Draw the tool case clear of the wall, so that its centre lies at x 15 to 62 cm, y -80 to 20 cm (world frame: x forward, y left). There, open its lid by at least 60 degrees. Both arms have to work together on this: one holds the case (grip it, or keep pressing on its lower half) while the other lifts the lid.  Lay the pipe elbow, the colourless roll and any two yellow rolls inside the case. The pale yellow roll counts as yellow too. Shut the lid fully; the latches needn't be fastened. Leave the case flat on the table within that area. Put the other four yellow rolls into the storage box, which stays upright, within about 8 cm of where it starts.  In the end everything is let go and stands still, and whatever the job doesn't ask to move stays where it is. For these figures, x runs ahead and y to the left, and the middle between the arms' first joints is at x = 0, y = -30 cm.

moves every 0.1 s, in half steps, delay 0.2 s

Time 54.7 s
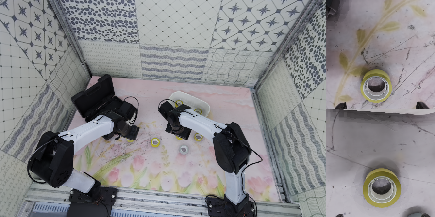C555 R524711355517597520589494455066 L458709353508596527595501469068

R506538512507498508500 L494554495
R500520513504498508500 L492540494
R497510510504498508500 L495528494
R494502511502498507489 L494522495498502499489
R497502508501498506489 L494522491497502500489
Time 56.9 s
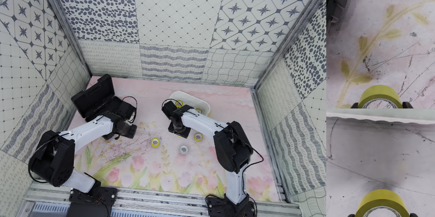C555 R523705358511597523590500457046 L459702356511594532595499469042

R506476492 L494492485495500504490
R503476500 L498490493
R500476503 L501488496
R498476506506502502490 L501486498
R497476508506502502490 L503486502
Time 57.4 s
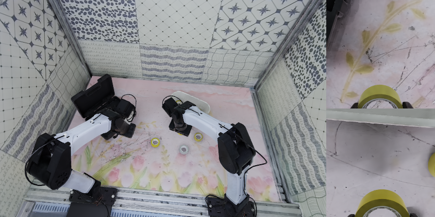C555 R525704356514597520590496457046 L457702353509596527595500469042

R498482506506502502490 L505486504
R501488506 L506490505
R502496501 L503494502
hold
hold
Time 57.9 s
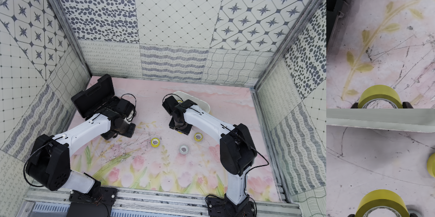C555 R525701357513597523590498457046 L457701353509596528595500468042

hold
R503492525503500500490 L477500510500504500490
R506480552504500498490 L453500519500508500490
R507472576507498498490 L434500528500514500490
R512482587505496494490 L427500527500518500490
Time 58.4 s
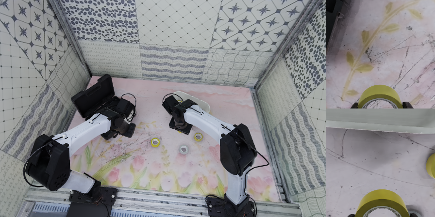C555 R525698359512596525590500456046 L455701354510596528595500468042

R516506578498494489490 L432502524500524500490
R516516572495492486490 L436502524500528500490
R514522574495492486490 L436504524500530500490
R515524576497492488490 L436508524498530499490
R516536578497492488490 L436516524496530499490
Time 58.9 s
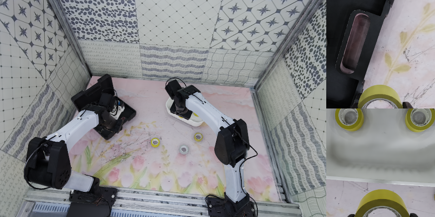C555 R526691376512594532589504455046 L441699359511595529593501463042

R516546575497492488490 L437522523494530498490
R512566570493492490490 L439528527494530498490
R509578564490492493490 L440532530494530498490
R505598544484492495490 L451548528497526498490
R502610524478494499490 L459562527497524498490
